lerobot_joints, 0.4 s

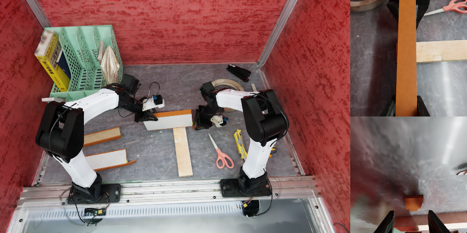R joints 20 106 62 -38 -20 117, 303 -136 26, 0 35 -94, -100 8 3, 40. L joints -23 99 66 -35 39 58, 302 60 113, 1 -68 -73, -100 -2 1, 22. Camera -164 -1 848, 53 -3 -85, -4 -100 1
{"right_j1.pos": 20.3, "right_j2.pos": 106.2, "right_j3.pos": 62.0, "right_j4.pos": -37.9, "right_j5.pos": -20.3, "right_j6.pos": 116.8, "right_grip.pos": 44, "left_j1.pos": -22.8, "left_j2.pos": 99.3, "left_j3.pos": 65.9, "left_j4.pos": -35.4, "left_j5.pos": 38.9, "left_j6.pos": 57.7, "left_grip.pos": 24}

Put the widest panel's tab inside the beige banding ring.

{"right_j1.pos": 20.6, "right_j2.pos": 107.1, "right_j3.pos": 59.9, "right_j4.pos": -35.1, "right_j5.pos": -19.9, "right_j6.pos": 117.2, "right_grip.pos": 44, "left_j1.pos": -22.8, "left_j2.pos": 99.3, "left_j3.pos": 65.9, "left_j4.pos": -35.4, "left_j5.pos": 38.9, "left_j6.pos": 57.7, "left_grip.pos": 0}
